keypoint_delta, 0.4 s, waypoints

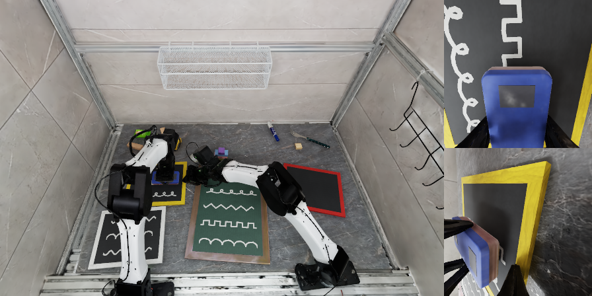R -151 878 516, -73 67 12, 68 72 15, 0. L -229 851 516, -17 99 3, -4 -4 100, 54. Camera 898, 1 78 62, 100 -1 0

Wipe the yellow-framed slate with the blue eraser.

R500511497505506500506505499 L488526501498504471497496501
